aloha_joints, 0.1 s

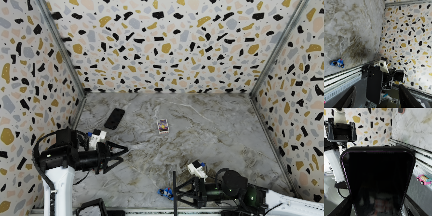R joints 69 40 17 13 -23 91, 45 -10 215, -2 99 -16, -7 -16 -98, 74. L joints 17 52 61 -86 65 -15, 154 196 291, 34 -85 -40, 15 -37 92, 59. Camera -138 62 889, 65 -1 -76, 0 -100 1
[0.294, 0.910, 1.056, -1.506, 1.134, -0.254, 0.64, 1.197, 0.698, 0.300, 0.225, -0.401, 1.588, 0.79]

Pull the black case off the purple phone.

[0.294, 0.910, 1.056, -1.506, 1.134, -0.254, 0.65, 1.210, 0.686, 0.313, 0.317, -0.376, 1.592, 0.60]
